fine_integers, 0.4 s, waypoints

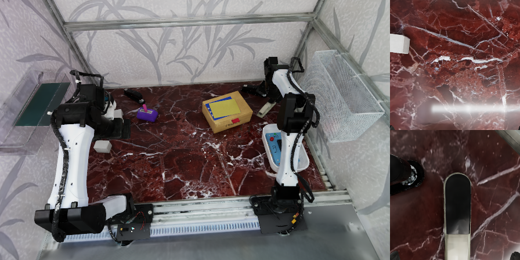R 520 -395 95, 28 -31 -91, -72 -69 1, 85. L 222 304 268, 38 0 -92, -1 -100 -1, 93. Camera -199 32 872, 57 -2 -82, -6 -100 -2
51959,-39518,9504,26727,-11427,5755,8470,22238,30431,26822,-30770,104,-6132,9340

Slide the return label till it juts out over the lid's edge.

51354,-39469,11609,26730,-11474,5975,8482,22225,30431,26811,-30773,103,-6117,9340
